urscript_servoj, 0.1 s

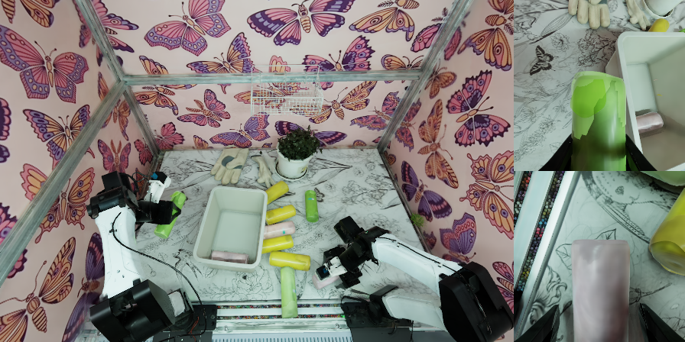R joints 24 71 30 -50 -21 -89, 117 -186 24, -15 33 -93, 92 39 -1, 73. L joints 27 73 74 -74 31 35, 263 341 221, 45 -36 -81, -29 -92 25, 42. Camera -118 72 883, 63 0 -77, -1 -100 -1
servoj([0.4168, 1.2321, 0.5240, -0.8687, -0.3628, -1.5464]) # right
rq_move(51) # right
servoj([0.4656, 1.2826, 1.2838, -1.2834, 0.5436, 0.6103]) # left
rq_move(138) # left

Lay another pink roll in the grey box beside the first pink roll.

servoj([0.4216, 1.2364, 0.5256, -0.8561, -0.3528, -1.5422]) # right
rq_move(50) # right
rq_move(198) # left
